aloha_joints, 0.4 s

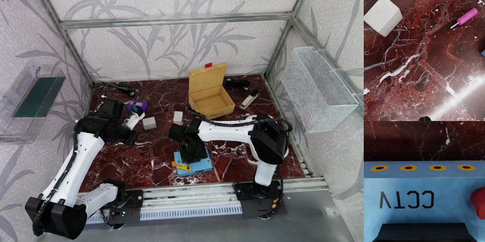R joints 61 102 71 -59 0 54, 146 -27 61, -1 0 -100, 14 -99 0, 64. L joints -15 57 59 -66 10 18, 208 213 192, 36 -29 -89, -61 -79 1, 0. Camera -199 32 872, 57 -2 -82, -6 -100 -2
[-0.264, 1.000, 1.022, -1.148, 0.173, 0.322, 0.00, 1.068, 1.780, 1.236, -1.038, 0.002, 0.937, 0.69]

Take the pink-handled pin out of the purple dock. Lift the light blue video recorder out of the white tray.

[-0.260, 1.002, 1.020, -1.132, 0.178, 0.327, 0.00, 1.065, 1.791, 1.214, -1.005, 0.005, 0.935, 0.30]
